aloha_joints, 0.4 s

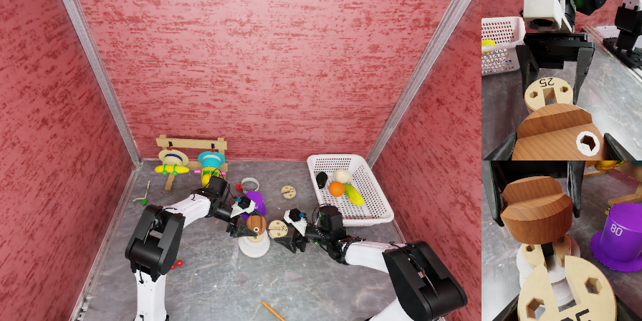R joints 17 94 35 25 -48 -24, 316 -77 103, 31 87 -38, 94 -35 -3, 66. L joints -20 115 75 -27 72 66, 322 14 138, -22 -93 -29, -97 23 1, 68. Camera -97 72 888, 69 0 -72, 1 -100 2
[-0.350, 2.000, 1.302, -0.470, 1.261, 1.144, 0.75, 0.298, 1.639, 0.607, 0.441, -0.837, -0.422, 0.72]

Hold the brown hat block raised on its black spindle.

[-0.350, 2.000, 1.302, -0.470, 1.261, 1.144, 0.70, 0.365, 1.676, 0.645, 0.464, -0.793, -0.376, 0.58]
